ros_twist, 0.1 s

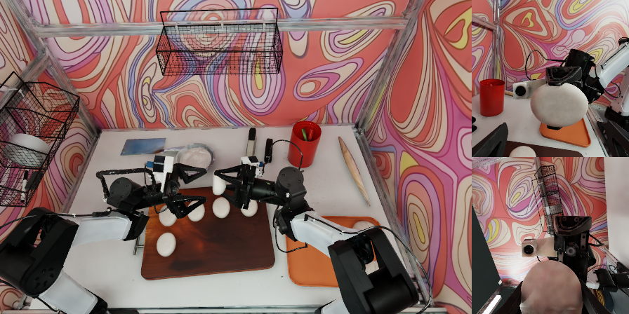R 294 -18 269, 17 98 10, -19 13 -97, 53. L 288 28 258, 15 -97 18, -98 -11 19, 98. Camera -100 -99 854, 63 5 -78, 4 -100 -4

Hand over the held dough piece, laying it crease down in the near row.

right_twist: {linear: {x: 0.000, y: 0.000, z: 0.000}, angular: {x: 0.00, y: 0.00, z: 0.00}}
right_gripper: {position: 0.012}
left_twist: {linear: {x: 0.007, y: -0.103, z: 0.030}, angular: {x: -0.01, y: -0.03, z: -0.02}}
left_gripper: {position: 0.098}
